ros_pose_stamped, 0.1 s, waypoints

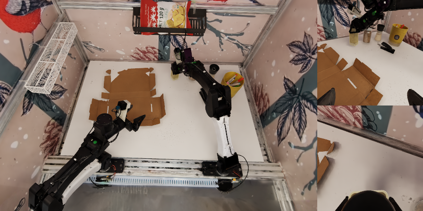R 595 -66 106, 62 31 -72, 39 -92 -5, 45. L 220 138 197, 72 -67 -19, -65 -74 17, 90. Camera -160 29 929, 50 1 -87, 3 -100 1
right_pose: {position: {x: 0.5950, y: -0.0662, z: 0.1057}, orientation: {x: -0.910, y: -0.176, z: -0.362, w: 0.100}}
right_gripper: {position: 0.0446}
left_pose: {position: {x: 0.2199, y: 0.1383, z: 0.1974}, orientation: {x: 0.739, y: -0.221, z: 0.571, w: 0.283}}
left_gripper: {position: 0.0896}

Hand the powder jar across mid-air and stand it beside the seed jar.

right_pose: {position: {x: 0.6181, y: -0.0824, z: 0.1153}, orientation: {x: -0.891, y: -0.165, z: -0.416, w: 0.081}}
right_gripper: {position: 0.0000}
left_pose: {position: {x: 0.2174, y: 0.1385, z: 0.1839}, orientation: {x: 0.752, y: -0.221, z: 0.554, w: 0.280}}
left_gripper: {position: 0.0900}
